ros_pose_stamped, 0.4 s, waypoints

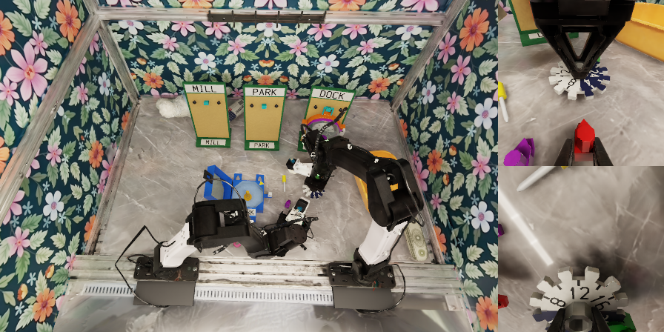R 289 -177 54, 0 0 -100, 88 -48 0, 21. L 200 -130 49, 81 -49 -32, -51 -86 1, 15. Camera -187 37 990, 51 2 -86, 3 -100 0
right_pose: {position: {x: 0.2888, y: -0.1773, z: 0.0536}, orientation: {x: 0.859, y: 0.512, z: -0.002, w: 0.001}}
right_gripper: {position: 0.0207}
left_pose: {position: {x: 0.2001, y: -0.1301, z: 0.0488}, orientation: {x: 0.783, y: -0.215, z: 0.563, w: 0.158}}
left_gripper: {position: 0.0152}

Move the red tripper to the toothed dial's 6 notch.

right_pose: {position: {x: 0.2889, y: -0.1775, z: 0.0536}, orientation: {x: 0.861, y: 0.509, z: -0.003, w: 0.005}}
right_gripper: {position: 0.0102}
left_pose: {position: {x: 0.2041, y: -0.1320, z: 0.0328}, orientation: {x: 0.785, y: -0.181, z: 0.569, w: 0.161}}
left_gripper: {position: 0.0122}
